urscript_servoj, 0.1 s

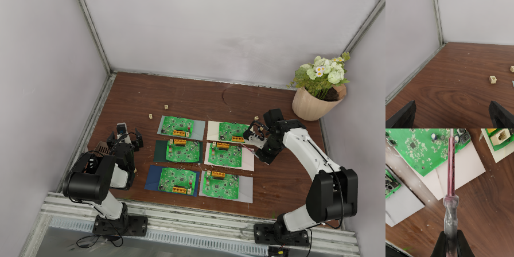R joints 11 89 67 -62 -1 -39, 273 -243 97, 4 3 -100, 78 -63 1, 13. L joints -4 91 11 70 -20 1, 357 343 101, 94 29 -18, 28 -96 -7, 91. Camera -149 36 959, 54 2 -84, 5 -100 2
servoj([0.1985, 1.5506, 1.1674, -1.0754, -0.0159, -0.6809]) # right
rq_move(220) # right
servoj([-0.0707, 1.5954, 0.1837, 1.2263, -0.3507, 0.0151]) # left
rq_move(0) # left

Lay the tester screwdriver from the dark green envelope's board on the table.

servoj([0.0599, 1.5254, 1.1104, -1.0520, -0.0369, -0.7546]) # right
rq_move(238) # right
